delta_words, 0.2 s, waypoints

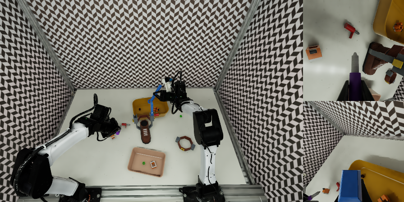R 20 722 649, -82 30 50, 56 61 56, 12. L -200 770 421, 39 86 35, 78 -50 38, 18. Camera 892, -1 77 63, 100 1 0

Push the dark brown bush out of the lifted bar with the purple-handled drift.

R right 35 down 18 near 38 tipnear 8 ccw 3 tipright 2 close 12 L left 23 down 14 near 12 tipaway 5 ccw 5 tipleft 9 close 18
